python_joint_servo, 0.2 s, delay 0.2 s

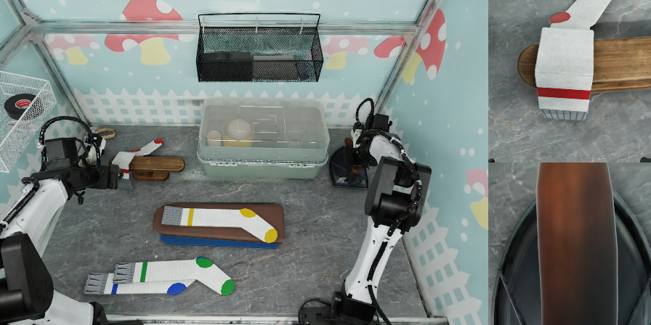R joints -20 124 95 -37 -7 -13, 485 -465 65, 42 -4 -90, -12 -99 -1, 27. L joints 8 88 63 -25 12 15, 413 333 155, 64 -11 -76, -16 -99 0, 83. Camera -114 -30 871, 61 -6 -79, -7 -100 2
right.servo_j([-0.357, 2.158, 1.661, -0.645, -0.128, -0.224])
right.gripper.move(0.027)
left.servo_j([0.144, 1.540, 1.107, -0.445, 0.206, 0.255])
left.gripper.move(0.083)

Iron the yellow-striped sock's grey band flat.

right.servo_j([-0.365, 2.116, 1.699, -0.668, -0.134, -0.234])
right.gripper.move(0.000)
left.gripper.move(0.084)
